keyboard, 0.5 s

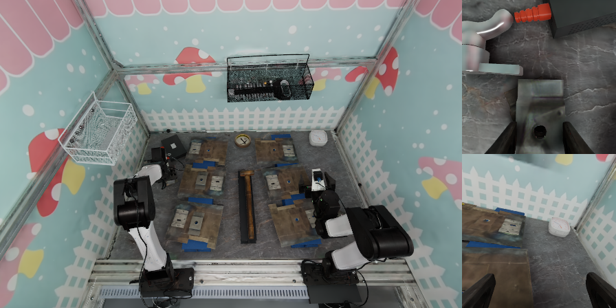R 345 779 462, 7 13 99, 97 -25 -4, 93. L -339 880 539, -11 90 43, 97 0 25, 48. Camera 906, -2 80 61, 100 2 0

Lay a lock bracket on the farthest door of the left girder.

L> d10 r70 w7 e1 x5
